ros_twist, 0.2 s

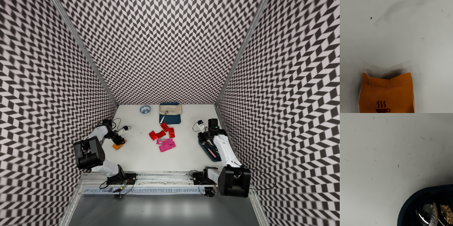R 272 -283 136, 40 22 -89, 38 -92 -6, 29. L 281 376 58, 14 -15 -98, -68 -73 1, 78. Camera -112 -53 899, 63 1 -78, 0 -100 -1

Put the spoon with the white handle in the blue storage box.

right_twist: {linear: {x: 0.080, y: 0.116, z: -0.014}, angular: {x: 0.04, y: -0.07, z: -0.18}}
right_gripper: {position: 0.030}
left_twist: {linear: {x: 0.000, y: 0.000, z: 0.000}, angular: {x: 0.00, y: 0.00, z: 0.00}}
left_gripper: {position: 0.078}
